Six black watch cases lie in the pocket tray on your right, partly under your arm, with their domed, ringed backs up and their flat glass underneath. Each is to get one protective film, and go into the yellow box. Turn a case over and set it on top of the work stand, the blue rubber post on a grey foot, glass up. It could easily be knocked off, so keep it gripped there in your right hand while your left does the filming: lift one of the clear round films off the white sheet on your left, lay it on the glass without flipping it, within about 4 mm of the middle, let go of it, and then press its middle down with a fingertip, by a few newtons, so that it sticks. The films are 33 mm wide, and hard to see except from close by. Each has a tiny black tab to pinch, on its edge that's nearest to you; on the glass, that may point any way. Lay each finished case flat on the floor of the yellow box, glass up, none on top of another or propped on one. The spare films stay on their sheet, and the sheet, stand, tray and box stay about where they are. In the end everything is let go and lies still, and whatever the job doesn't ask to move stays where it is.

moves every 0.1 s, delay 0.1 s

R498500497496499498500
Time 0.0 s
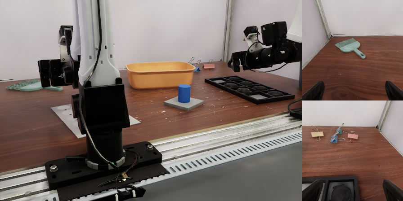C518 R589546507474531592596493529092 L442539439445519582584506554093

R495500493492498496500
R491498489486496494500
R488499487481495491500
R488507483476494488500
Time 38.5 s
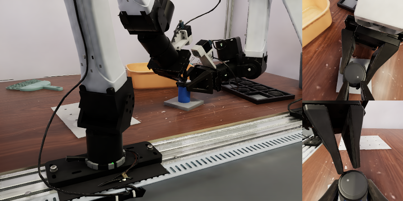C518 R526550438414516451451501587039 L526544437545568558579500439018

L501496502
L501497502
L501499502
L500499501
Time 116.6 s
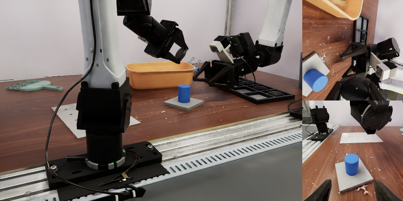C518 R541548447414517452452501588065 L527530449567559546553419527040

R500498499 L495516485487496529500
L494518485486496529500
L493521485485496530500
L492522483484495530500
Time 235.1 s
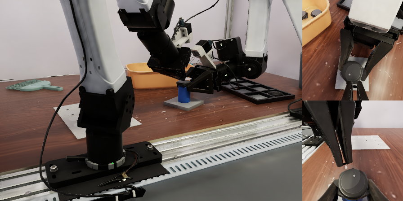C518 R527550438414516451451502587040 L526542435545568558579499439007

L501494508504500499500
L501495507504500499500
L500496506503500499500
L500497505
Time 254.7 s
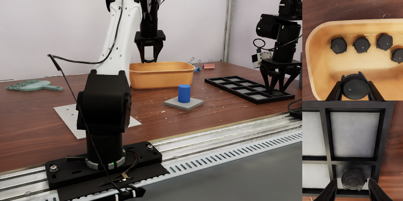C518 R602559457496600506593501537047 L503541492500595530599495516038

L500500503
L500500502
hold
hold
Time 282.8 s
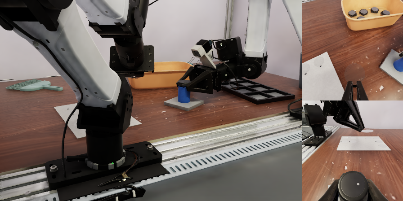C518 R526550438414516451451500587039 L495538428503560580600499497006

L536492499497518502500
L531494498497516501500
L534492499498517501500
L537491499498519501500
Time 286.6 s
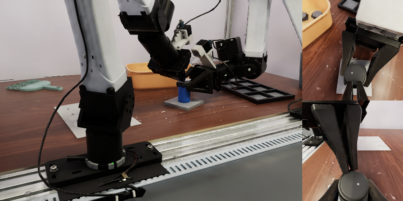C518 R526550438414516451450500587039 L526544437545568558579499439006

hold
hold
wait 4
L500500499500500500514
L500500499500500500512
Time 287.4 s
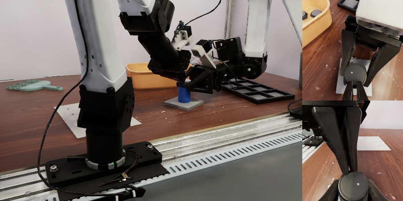C518 R526550438414516451450500587039 L526544437545568558579499439008

L500500500500500500508
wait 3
L500498500
L500496500501499500500
L500494500
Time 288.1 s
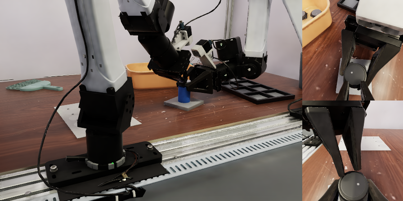C518 R526550438414516451450500587039 L526544437545568558579499439018

L500491501503500499500
L500492501
L500493501
L500495501
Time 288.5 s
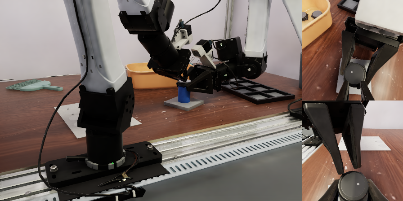C518 R526550438414516451450500587039 L526543437545568558579499439018

L500496501
L500496501
L500496501
L500497501
L500498501
hold
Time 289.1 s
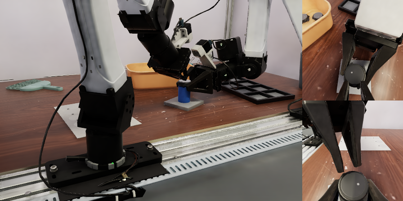C518 R526550438414516451450500587039 L526542437545567559579500439018

hold
L505491507505500498500
L509483513509500495500
L513476518512500493494
L515472521514499492494
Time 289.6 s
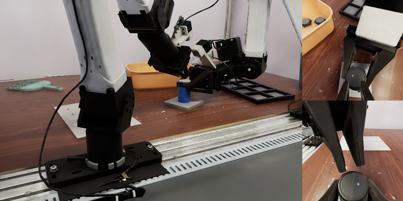C518 R526550438414516451450500587039 L527540439547563562579501439017

L512485516509499494491
L509498511503499497492
L505511507497499500494
L504517504495499501500
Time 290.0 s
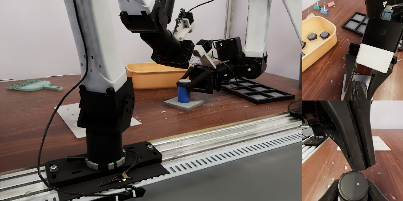C518 R526550438414516451450500587039 L529536443549556567579503439001

L503518503495499501500
L503516503495499501500
L503511503496499500500
L503507503
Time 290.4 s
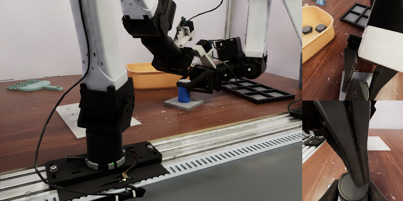C518 R526550438414516451450500587039 L529542443548560564579501439000

L504502503
L504501503
L503501503
L503501503
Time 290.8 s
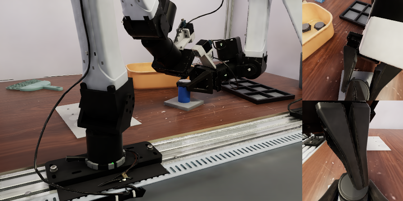C518 R526550438414516451450500587039 L529543443548561563579501439000

L503500503
L502500501499500500500
L501500500499500501500
L499503498498500502500
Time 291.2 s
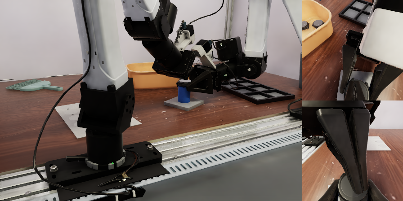C518 R526550438414516451450500587039 L530544443548562562580500440000

L498507495496500502500
L496509494495499503500
L496511493494499503500
L496509494495499503500
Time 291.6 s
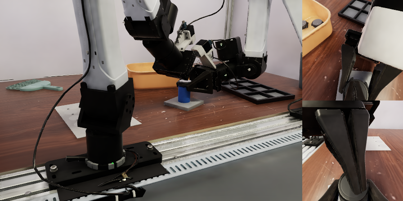C518 R526550438414516451450500587039 L530544442548563562580499439000

L496508495496500503500
L496508495496500503500
L497508495496500503500
L497508495496500503500
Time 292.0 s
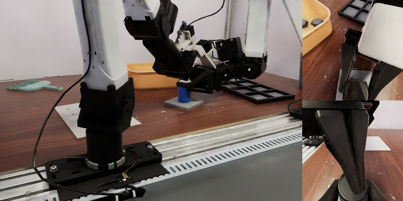C518 R526550438414516451450500587039 L530544442547563561580499440000

L497508495496500502500
L497508495497500502500
L497508495497500502500
L497508495497500502500
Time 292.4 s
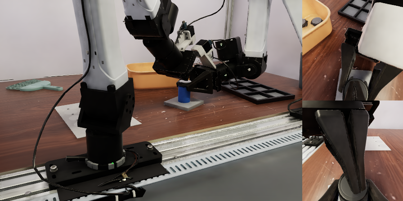C518 R526550438414516451450500587039 L530544442547564561580499440000

L497507495497500502500
L497507495497500502500
L498507495497500501500
L498506496
L498506496
L498506496
L498506497
L498506497
L498505497
L498505496
L498505496
L499505496
L498505497
L498505497
L498505497
L499505496
R501502500499500499504 L501498501502500500500
L503492506505500498500
L505485511508500497500
L507479515511500495500
R501502499499500499528 L506479515511500495500
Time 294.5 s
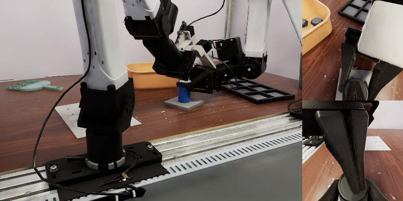C518 R526550438414516451450501587039 L530544442547564561580499440000

R500502499500500499528 L506480514510500495500
R500498500501500500519 L506480514510500496500
R498490501503500504500 L506481513509500496500
R498487502504500505500 L506481514509500496500
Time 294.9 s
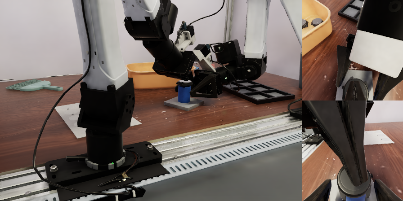C518 R527553438415519451451507587066 L530544442547563562580499440000

R498487501504500506500 L506480514509500496500
R507486506504500506500 L506481513509500496540
R516487511503500505500 L505481512509500496540
R527489516502499503500 L505482512508500497540
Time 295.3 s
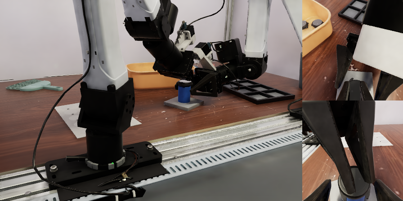C518 R528552439414518452452505587066 L530544443548562562580499440027

R534490517501498502500 L504481511508500497525
R539493514500496501500 L504482508504500499517
R542497511498494500500 L502485506500500502505
R532501504497493499500 L502486505499500503500
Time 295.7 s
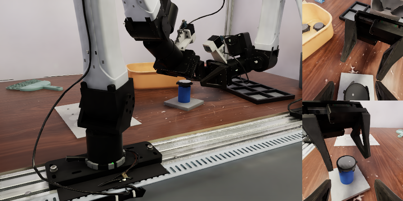C518 R537547448411517457456499590066 L531543444548560564580500440063

R529502500496493498500 L500490501494501506500
R527502499495493498500 L499496496490502509500
R521500498495494499500 L498498493487502511500
R515500494494495500500 L497502491485502513500
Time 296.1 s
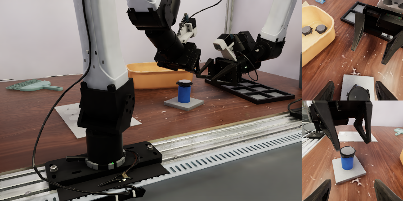C518 R545547453412519456455497589066 L531539446545565561580501440063

R510502486493495500500 L496507488482502514500
R506500487494495500500 L494508486481502515500
R504498490495496501500 L493507486481502515500
R503497492495496501500 L493506484481502515500
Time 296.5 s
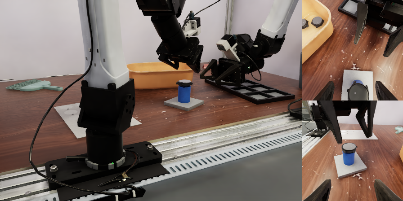C518 R548548452413519454453499588066 L531538446538577551579502439063

R501495495496497502500 L493506484481502515500
R500496497497498501500 L492506483481502515500
R499497499 L492505483482501514500
L491504483483501513500
